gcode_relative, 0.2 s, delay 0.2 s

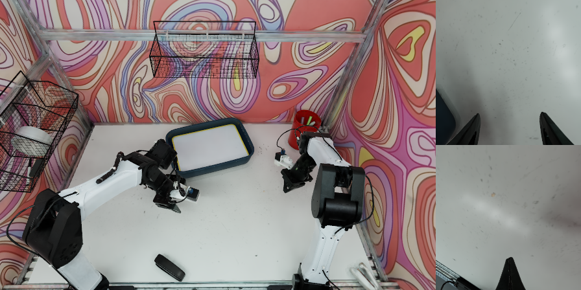R 337 -304 71, -13 29 -95, 37 -87 -31, 0. L 271 73 108, 0 -42 -91, -93 33 -15, 63. Camera -140 -53 883, 65 0 -76, 0 -100 0

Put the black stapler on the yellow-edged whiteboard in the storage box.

T2 G91 G1 X-23.2 Y8.1 Z-2.9 A-1.9 B2.0 C-2.2 S63.1
